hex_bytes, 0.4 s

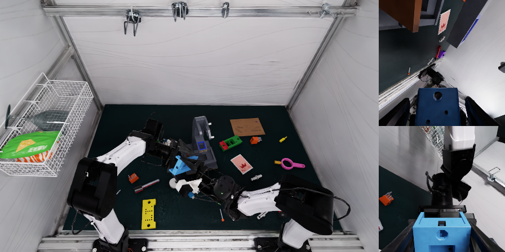R -30 661 351, -83 -12 55, 42 -78 46, 66. L -2 708 409, 90 41 -12, 42 -79 44, 80. Camera 877, 1 77 64, 100 -1 0

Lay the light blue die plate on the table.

80080080080080080071C7FE7FE7FC80280D7F7925
